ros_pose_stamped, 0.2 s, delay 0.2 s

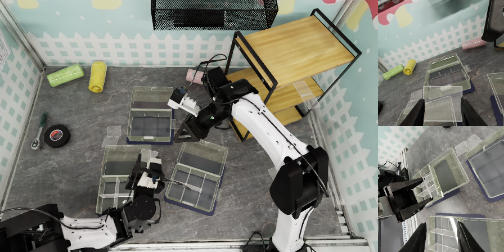R 324 -10 194, -20 73 -65, 78 -28 -55, 39. L 266 86 142, 99 -4 -10, -7 -94 -34, 47. Camera -5 -3 863, 47 -5 -88, -2 -100 4
right_pose: {position: {x: 0.3239, y: -0.0102, z: 0.1943}, orientation: {x: -0.794, y: -0.443, z: -0.100, w: 0.404}}
right_gripper: {position: 0.0394}
left_pose: {position: {x: 0.2658, y: 0.0862, z: 0.1415}, orientation: {x: -0.726, y: 0.144, z: -0.664, w: 0.106}}
left_gripper: {position: 0.0471}

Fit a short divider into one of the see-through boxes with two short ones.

right_gripper: {position: 0.0400}
left_pose: {position: {x: 0.2742, y: 0.0480, z: 0.1609}, orientation: {x: -0.681, y: 0.227, z: -0.693, w: 0.067}}
left_gripper: {position: 0.0436}
